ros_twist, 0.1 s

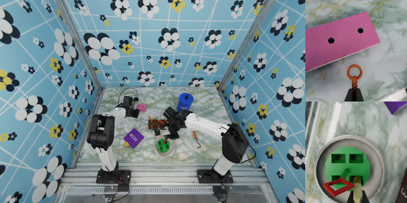R 208 -19 101, -13 36 -92, 97 26 -3, 8. L 431 194 53, 46 -30 -84, -37 -92 12, 6. Camera -116 65 884, 62 0 -78, 0 -100 -1

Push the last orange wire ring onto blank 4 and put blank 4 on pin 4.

right_twist: {linear: {x: 0.139, y: 0.009, z: 0.183}, angular: {x: 0.80, y: 0.08, z: -0.78}}
right_gripper: {position: 0.000}
left_twist: {linear: {x: 0.038, y: -0.182, z: 0.193}, angular: {x: -1.21, y: -0.29, z: 0.61}}
left_gripper: {position: 0.000}
